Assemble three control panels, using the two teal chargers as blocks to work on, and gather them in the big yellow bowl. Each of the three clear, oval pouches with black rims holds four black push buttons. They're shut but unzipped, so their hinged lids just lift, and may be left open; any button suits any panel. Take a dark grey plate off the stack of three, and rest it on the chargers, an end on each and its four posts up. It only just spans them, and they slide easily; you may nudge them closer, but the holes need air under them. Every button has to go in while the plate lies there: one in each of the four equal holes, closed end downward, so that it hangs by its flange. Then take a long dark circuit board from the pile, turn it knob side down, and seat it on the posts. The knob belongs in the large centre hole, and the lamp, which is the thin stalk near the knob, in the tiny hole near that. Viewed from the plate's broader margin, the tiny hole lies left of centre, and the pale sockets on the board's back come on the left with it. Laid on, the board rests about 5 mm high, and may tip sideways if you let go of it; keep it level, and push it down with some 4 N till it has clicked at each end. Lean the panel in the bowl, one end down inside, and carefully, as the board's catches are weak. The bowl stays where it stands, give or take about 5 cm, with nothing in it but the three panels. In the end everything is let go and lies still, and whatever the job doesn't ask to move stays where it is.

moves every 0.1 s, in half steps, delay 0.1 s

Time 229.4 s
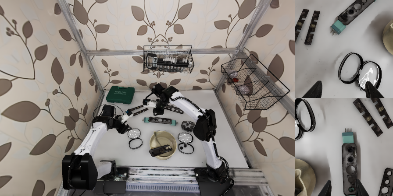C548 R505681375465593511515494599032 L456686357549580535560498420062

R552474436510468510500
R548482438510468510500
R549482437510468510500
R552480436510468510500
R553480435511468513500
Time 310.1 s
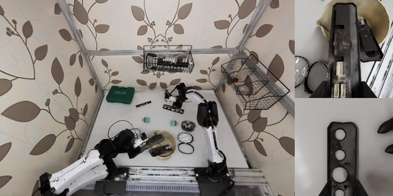C548 R543716415467593516536496593031 L479688321555579527545499411048

hold
L504502501496500509490
L510504503491500516490
L517500507488498526490
L520492510487498528490
L520490510487498531490
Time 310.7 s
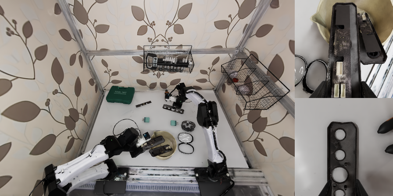C548 R543716415467593516536496593031 L482691321547586522545499410048

L514494508486496532490
L511498506486496532490
L511502506486496532490
L512512507487496531490
L515516506488498526490
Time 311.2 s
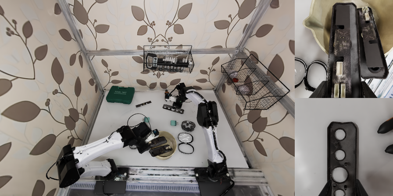C548 R543716415467593516536496593031 L489692324528595513545499411048

L509516504492498521490
L508512503493498517490
L506508502495500514490
L506506502496500512490
L504506501496500509490
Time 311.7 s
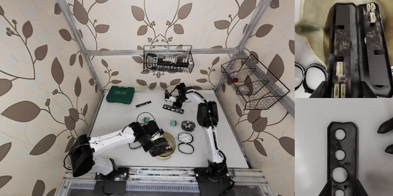C548 R543716415467593516536496593031 L492696326519598509546499411048

L503506500496500509490
L504504501496500509490
L506504502496500509490
L504500501497500508490
L498498499498500506490
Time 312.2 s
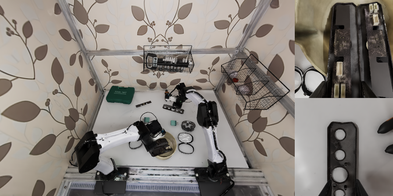C548 R543716415467593516536496593031 L494698327516599507546499411048

L495496496
L495494496
L495494496
L495494496
L495496496
L494498495
L494502495
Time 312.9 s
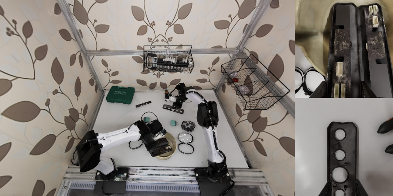C548 R543716415467593516536496593031 L494697327514599507546500411048

L495502496
hold
hold
hold
hold
R500500500500500500532 L502500501500500500515
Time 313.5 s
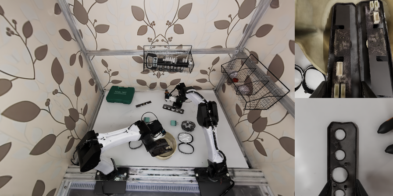C548 R543716415467593516536496593031 L494697327513599506546500411048

R500500500500500500532 L502500501500500500515
R500500500500500500517 L502500501500500500511
hold
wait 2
R500498500 L494476498
L490452497
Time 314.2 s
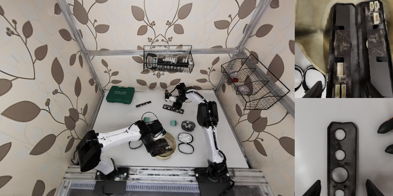C548 R543716415467593516536496593062 L494697327513599506546500411062

L477432508505498494500
L461422519507498488500
L453426520508498486500
L444448536510498483500
L438474544513500479500
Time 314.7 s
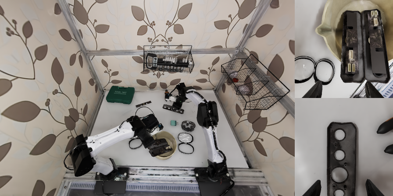C548 R543716415467593517536496593062 L489684331520597513550501413062

L433494550512500477500
L434506549512502477500
L445506551515506473500
L448506554517506470500
L473502537515510476500
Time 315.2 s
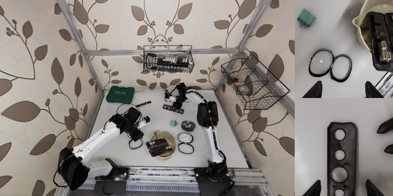C548 R543716415467593516536496593062 L474684341528594520557501418062

L476500537515510476500
L474500538516510475500
L461502543516506475500
L468500536517506477500
L481496529517510477500
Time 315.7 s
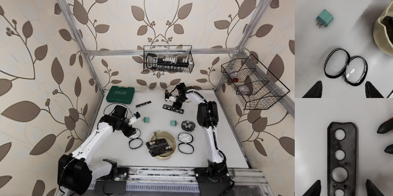C548 R543716415467593516536496593062 L463686351538588528561499421062

L486496522514510481500
L489498519513508482500
L492500514511506486500
L494502511508506486500
L494504511507506488500
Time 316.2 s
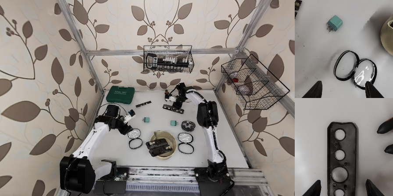C548 R543716415467593516536496593062 L458685355544584533561499421062

L494504511506504489500
L496506509506504489500
L495504506506504489500
L499504504504504491500
L503504500503506492500
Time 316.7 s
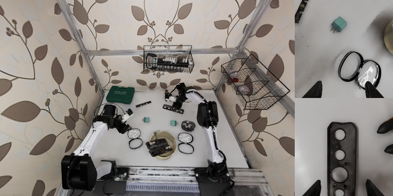C548 R543716415467593516536496593062 L456686357546582535562499421062

L506504499503506492500
L507504498503506492500
L506502499503504492500
L506504499503504492500
L504502498504504495500
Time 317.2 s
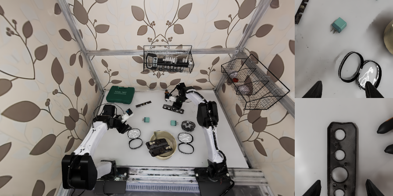C548 R543716415467593516536496593062 L456686357547581534561498421062

hold
L503496500
hold
hold
hold
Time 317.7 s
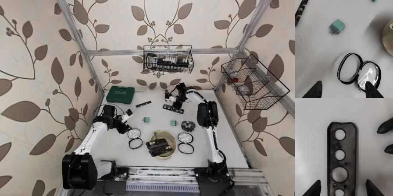C548 R543716415467593516536496593062 L457686357550580534559498420062

hold
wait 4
R498510499
R497518498
R497520498
R499526494
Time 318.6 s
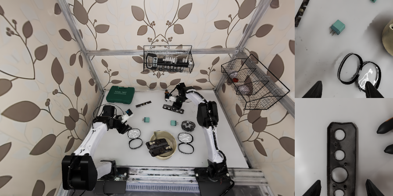C548 R543716415467593517536496593062 L457686357550579535559498420062

R499528494496500499500
R500532493
R500536493
R499540492493500500500
R498542489493500500500
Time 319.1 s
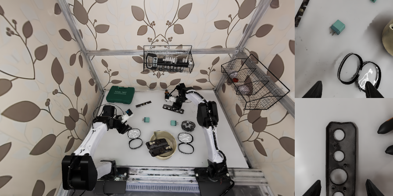C548 R543717416467593517537496593062 L457686357550579535559498420062

R500538490493500500500
R499532492
R499530492
R499530492
R499528492
